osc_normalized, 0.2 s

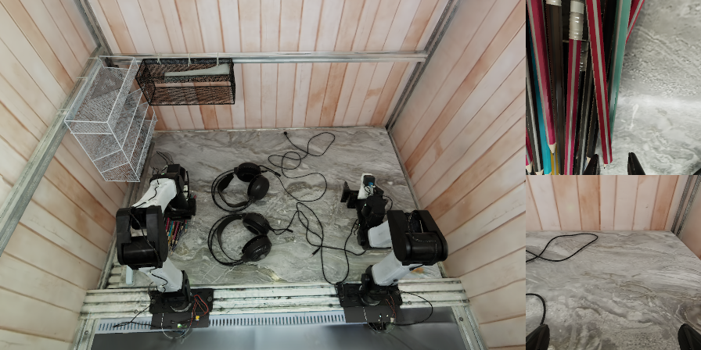R 365 -327 98, 97 -10 -21, -9 -100 3, 94. L 272 318 44, -1 -1 -100, 7 -100 1, 21. Camera -192 46 986, 57 -1 -82, -3 -100 0

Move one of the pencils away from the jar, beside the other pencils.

[0.000, 0.000, 0.000, 0.000, 0.000, 0.000, -1.00, -0.004, 0.002, -0.024, 0.000, 0.000, 0.000, 0.56]
